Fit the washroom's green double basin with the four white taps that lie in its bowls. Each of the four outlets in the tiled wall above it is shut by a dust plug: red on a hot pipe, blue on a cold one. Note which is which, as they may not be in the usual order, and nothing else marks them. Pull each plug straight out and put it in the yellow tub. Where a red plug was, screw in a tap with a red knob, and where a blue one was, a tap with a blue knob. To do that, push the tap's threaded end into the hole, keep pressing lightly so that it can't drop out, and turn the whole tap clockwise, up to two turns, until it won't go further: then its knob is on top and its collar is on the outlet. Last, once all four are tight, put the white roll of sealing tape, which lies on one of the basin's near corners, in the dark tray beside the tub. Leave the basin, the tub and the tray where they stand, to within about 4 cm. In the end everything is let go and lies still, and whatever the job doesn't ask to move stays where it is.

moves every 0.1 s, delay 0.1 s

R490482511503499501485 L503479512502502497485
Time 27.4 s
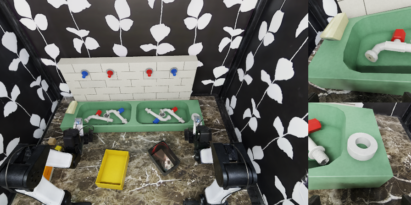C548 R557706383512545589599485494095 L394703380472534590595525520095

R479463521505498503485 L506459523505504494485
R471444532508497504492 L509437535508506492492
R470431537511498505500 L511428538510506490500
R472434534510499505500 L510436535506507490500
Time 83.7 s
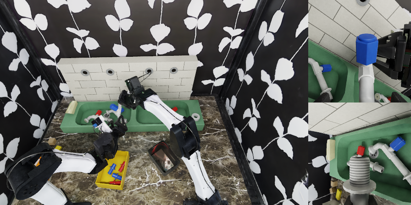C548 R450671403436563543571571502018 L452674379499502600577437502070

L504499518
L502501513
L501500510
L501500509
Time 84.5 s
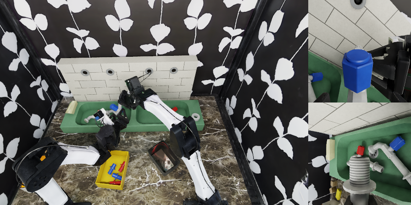C548 R450671403436563543571571502018 L454671387500500600576435499070

L500505506498501503500
L500505503498501503500
L500506502499501503500
L499506502
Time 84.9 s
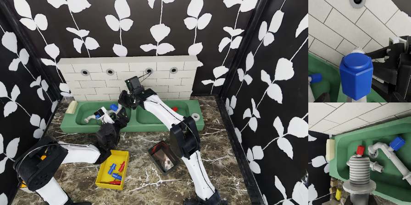C548 R450671403436563543571570502018 L454671389501500600576435499070

L499505502
L499504501
hold
hold
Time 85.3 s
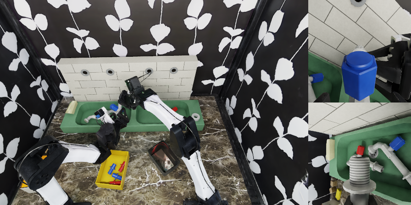C548 R450671403436563543571570502018 L454672389501501600577437499070

hold
hold
hold
hold
L498499499500500499470
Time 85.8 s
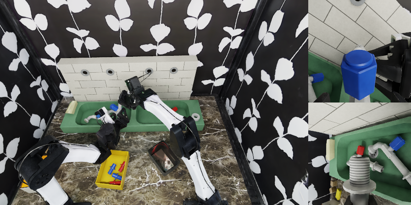C548 R450671403436563543571570502018 L454672389502501600578437499070

L498498499500500499470
L498498499500500499460
L498498498500500499460
L499498498500500499471
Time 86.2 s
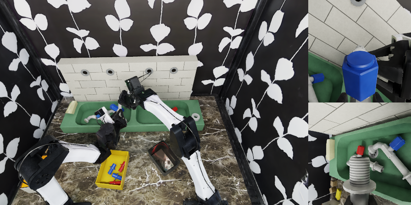C548 R450671403436563543571570502018 L453672389502501600578437499025

L499499498500500499480
L499498498500500499480
L499499498500500500480
R500501500500500500523 L499499498
R500501500500500500523 L499499498
R501500501500501500519
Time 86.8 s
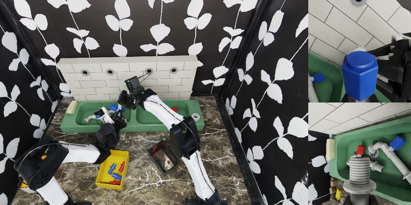C548 R450671403436563543571570502030 L453673389502501600578437500021

L500497500
L500496500
L500497500
R510491494 L501498501
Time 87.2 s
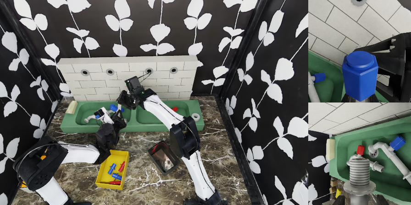C548 R450671403436563543571570502039 L453672389502501600578438500021

R520482487
R527474483
R532464481502497499500
R536463483503495496500
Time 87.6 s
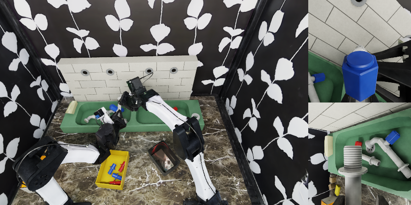C548 R454668399437564543572570501039 L453672389502501600578437500021

R532476485501494494500
R532494486499491490505 L487493503499500498490
R532504488498488487505 L474487505499499497490
R535504491499487486500 L463481507499499496490
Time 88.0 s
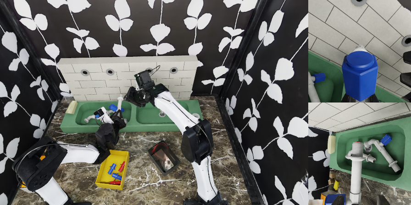C548 R464660396438566543575566507042 L451672389501502600578437500021

R540505495500486486500 L460481504499500496490
R543513497500485486500 L463489501497502497490
R545521497499485485500 L466495499495503498490
R530519496498488489500 L480503498495504499490
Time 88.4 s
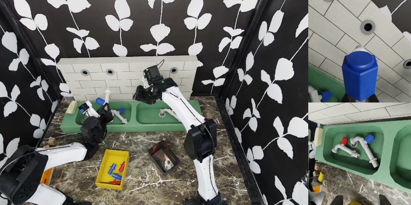C548 R476660397443573539582555517043 L436661391497499600574433501021

R528520497498488490500 L481502498495504499490
R529522500498488491500 L478502499494504499490
R535527502497487490500 L468497500495502498490
R529525503497490492500 L477496499496502498490
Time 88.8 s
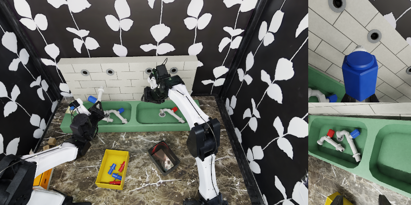C548 R487663398447577535585546525043 L427659391498501600573432502021

R529528504497490491500 L480494501497503497490
R529530503497489491500 L479493504496504497490
R533533505497488490500 L470487506497503496490
R527528504496490492500 L477484505500502497490
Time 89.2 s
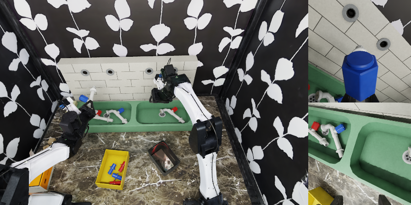C548 R497669400452582532587538533043 L417658392497505600572431506021

R529529505496490492500 L483482509500503496490
R529530504497489491500 L483484515499504496490
R534534505497489490500 L476482521499503495490
R528530503496491492500 L480489518499502496490
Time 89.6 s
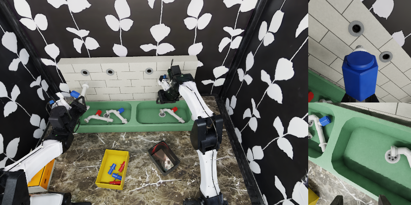C548 R506674403456585529586531540043 L408652394497505600569428505021

R530532505497491491500 L492499525498503496490
R530533506497490490500 L500504532497503496490
R534536507497489488500 L499501542498502496490
R528532505497491490500 L497498531499501497490
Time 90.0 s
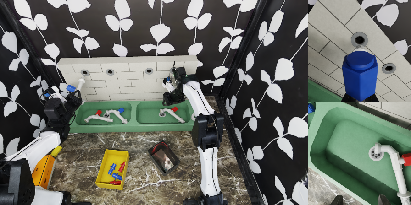C548 R515681406461588527585523547043 L404650402498507600567426506021

R527533503496491489500 L497497517
R524531501496490490500 L499497506
R523532502496490490500 L500497504
R522532501496491490500 L499497504
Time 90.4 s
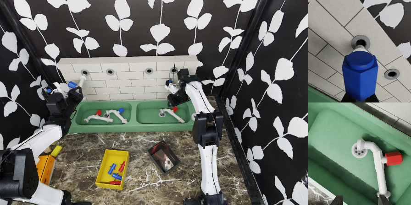C548 R523687409467591526582514555043 L403651407499508600566425507021

R518527499496494492500 L499497504
R514524498496494493500 L499498504
R510523498496494493500 L499500503
R510525498496494493500
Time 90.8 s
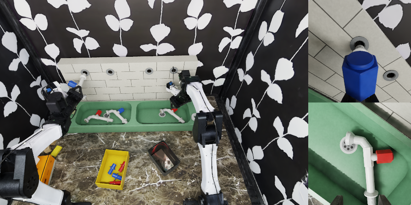C548 R527692410473593525579507561043 L403650408499507600565425506021

R509526499495495493500
R508525499496495494500 L500498500
R508524499496495494500 L500498500
R507523499496495494500
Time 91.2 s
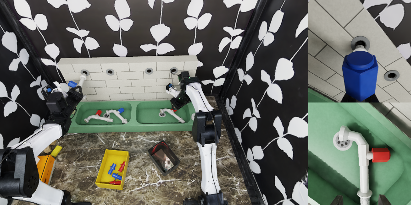C548 R529695411477594524576502565043 L403650408499508600565424506021

R505522498496496495500
R504521497495498497500
R503518497495499498500
R503517496495500499500
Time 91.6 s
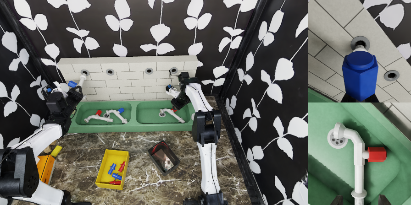C548 R531696412481595525574498567043 L403650408499508600565424506021

R502517496495500500500
R502516496495500500500
R501515495495500500500
R500511495496499500500
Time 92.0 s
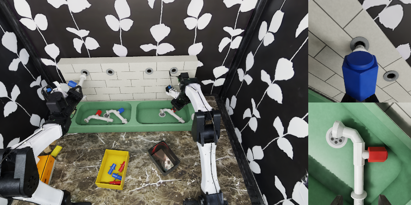C548 R531699412481595523574498567043 L403650408499507600565424506021

R500505496
R500501496
R500501496
R500500497
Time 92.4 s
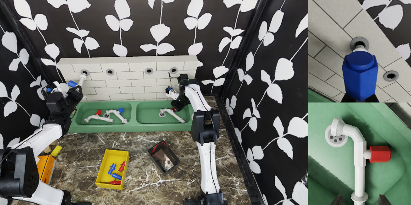C548 R531700411481596521574499568043 L403650408499507600565424506021

R500500497
hold
hold
hold
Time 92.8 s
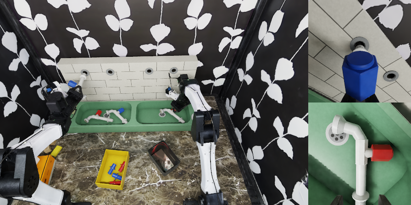C548 R531701410482596520573500568043 L403650408499507600565424506021

hold
R500498501
R500498501
R500498501
R500498501
R499510506503501501500 L500502503501499501490
R499522511505502502500 L501504505502498501490
R498531512505502502500 L502504506
R497525515506502501500 L501504505
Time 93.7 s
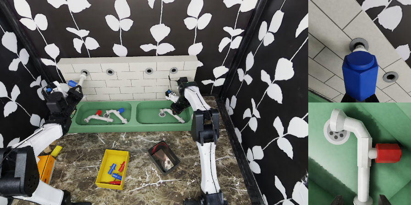C548 R531707409481597518573502568043 L403650409499506600565424505021

R496513517508501501500 L500503503
R496513514506501501500 L501501502
R496516509503501501500 L501501502
R496516507 L501502502
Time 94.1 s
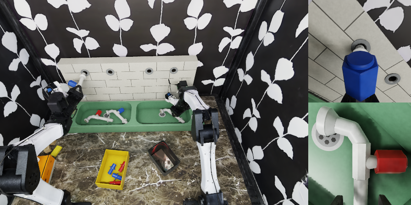C548 R531713411480596521574500568043 L402650410498505600565424505021

R496515506 L501502502
R496516503 L502501502
R497516502499501500500 L502500502
R497513502 L501498502
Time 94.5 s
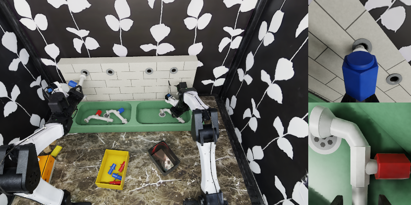C548 R531715412480595522574500568043 L403651410497506600565425506021

R497510503 L500498502
R497506504
R497504504
R498504504 L500500501
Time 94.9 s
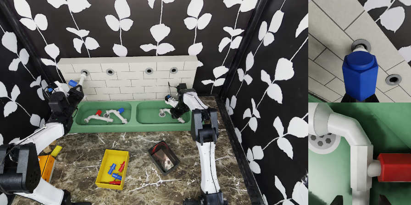C548 R531717411480596521574501568043 L403651411497505600565425506021

R498503504 L500500502
R498502504
R498500503
R499498503
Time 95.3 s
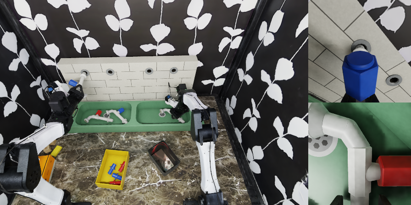C548 R531719412480596521574501567043 L403651411497505600566425506021

R499497502 L500500501
R499497502
R499498501
R499498500 L500501501
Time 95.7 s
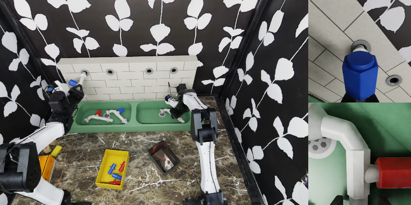C548 R530719412480596521575501567043 L403651412497505600566425506021

L500501502
L500501502
L500500503
L500500503
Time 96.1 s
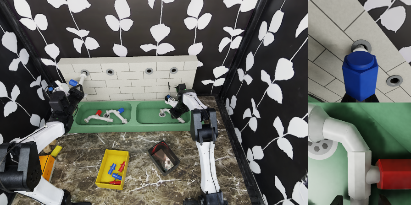C548 R530719413480596521574501567043 L403651412497505600566425506021

L500500504
L499500502
L498500501
L498501500
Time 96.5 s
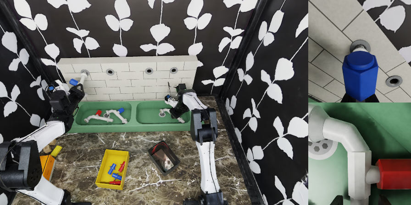C548 R530719413480596521574501567043 L403651413498505600566425505021

L498500500
hold
R501500500500500500460 L498500503500500504490
R501500500500500500460 L499500506500500508490
R501500500500500500478 L499499508500500508490
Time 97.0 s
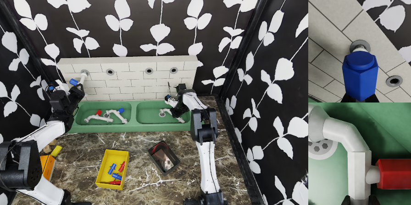C548 R530719413480596521574501567021 L403651413498505600567426505021

R500500500500500500484 L500499508499500507490
R500500500500500500484 L499500507499500505490
R500500500500500500484 L499500506499500505490
R500496500 L499500505500500505490
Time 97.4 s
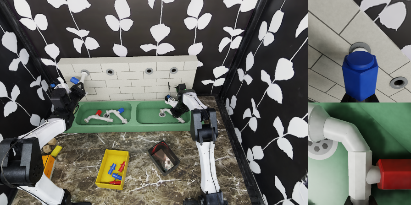C548 R530719413480596521574501567018 L403651416498505600572431505021

R500492500 L500500505500500506490
R500477497 L500500505500500506490
R500463494 L500500505500500507490
R500450493 L499499505500499507490
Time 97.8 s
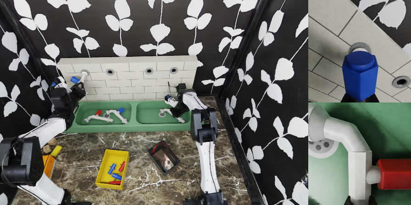C548 R530717412480596520574501567018 L403651417498505600575434505021

R500453493 L499500505500499506490
R499447493506496501490 L498499505500499508490
R498447491509491502490 L498499505500499510490
R493452491512485504490 L498499505499499513490
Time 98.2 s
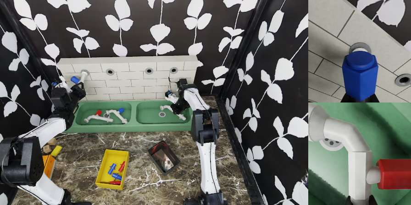C548 R530707411480595522574500568018 L403651417498505600579440505021

R488459490514480505490 L498499505499499516490
R481468493516477507490 L498499505499499520490
R476473498518475507490 L498500505500499524490
R471475502520475508490 L498500505500498527490
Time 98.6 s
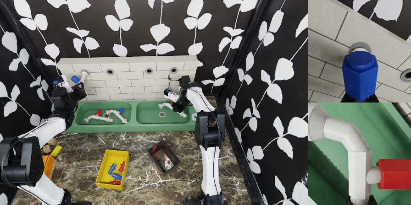C548 R528698407472592527562495578018 L402651417498506600588452505021

R466474504521474508490 L498500505500498528490
R460474504522474509490 L498499505500498529490
R457473505523473509490 L498499505499499529490
R455475505523474509490 L498499505499499529490
